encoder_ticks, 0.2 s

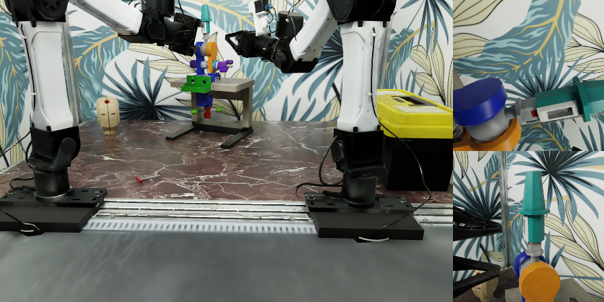R joints 21 97 55 55 -31 7, 428 -51 322, 60 78 20, 80 -61 -1, 44. L joints -32 91 65 22 -9 -76, 449 55 328, 91 -40 -7, -4 -25 97, 56. Camera -658 -73 354, 95 4 -32, 4 -100 0
2288,3147,2678,2673,1693,2127,44,1688,3078,2793,2300,1950,1182,56

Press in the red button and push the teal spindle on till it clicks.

2288,3147,2678,2673,1693,2127,44,1683,3031,2805,2221,1941,1347,56
